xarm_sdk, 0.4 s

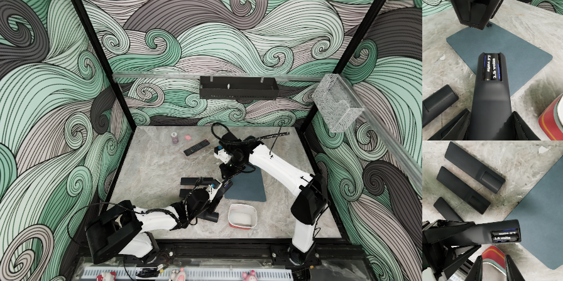R 284 -14 175, 4 25 -97, 58 -79 -19, 26. L 232 26 90, 62 -59 -51, -69 -73 0, 44. Camera -119 64 901, 64 -1 -77, 1 -100 2
right.set_servo_cartesian([283.6, -14.0, 174.9, -169.1, -10.2, 34.3])
right.set_gripper_position(234)
left.set_servo_cartesian([232.0, 26.4, 90.4, 179.7, -59.3, -43.2])
left.set_gripper_position(392)

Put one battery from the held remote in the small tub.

right.set_servo_cartesian([294.8, -36.3, 153.1, -179.8, 0.9, 21.7])
right.set_gripper_position(245)
left.set_gripper_position(0)
